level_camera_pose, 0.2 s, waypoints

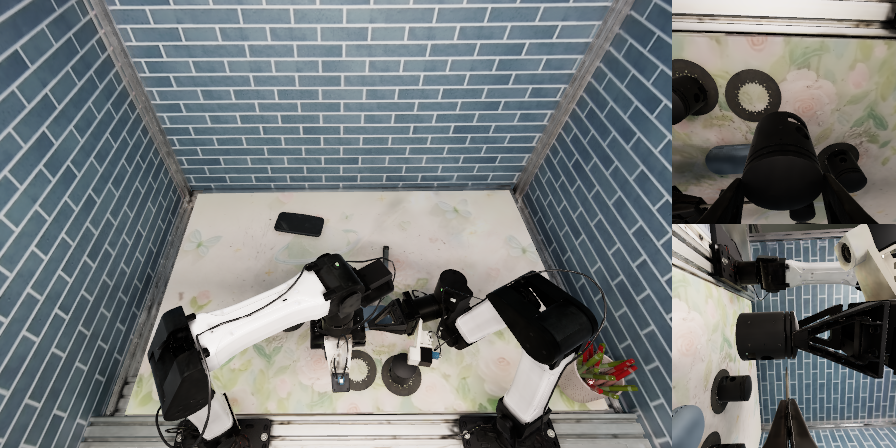R 82 737 323, -96 0 -30, 0 -100 1, 2. L 0 715 275, -1 100 0, -100 -1 -5, 56. Camera 889, 0 77 64, 100 0 0
R520684331404500470500400501002 L500679319499600500400499495056

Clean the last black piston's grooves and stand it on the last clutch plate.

R521684330404500470500400501000 L500679319499600500400499495015
